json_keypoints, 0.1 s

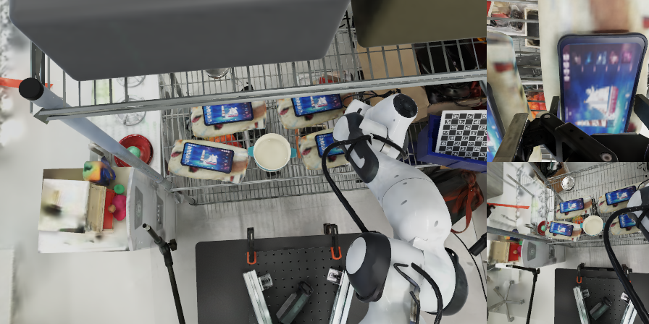R 641 -167 58, -2 19 -98, -99 -17 -1, 85. Camera 339 165 1311, 19 0 -98, -1 -100 0
{"arm": {"points": [643.7, -189.7, 175.8, 692.7, -158.2, 58.5, 589.4, -176.1, 57.4]}}

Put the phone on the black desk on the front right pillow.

{"arm": {"points": [642.8, -188.7, 177.4, 692.4, -156.9, 59.7, 585.8, -175.4, 59.5]}}
